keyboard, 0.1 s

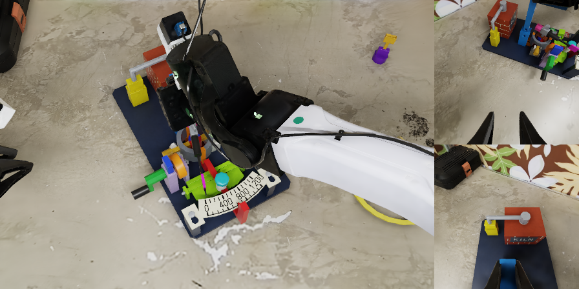R -49 544 391, -40 56 72, 87 0 49, 16. L -256 525 243, 46 68 57, 78 -1 -63, 28. Camera 709, 2 89 46, 100 -2 0

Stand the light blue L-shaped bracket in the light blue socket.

R> d1 f1 s1 x3
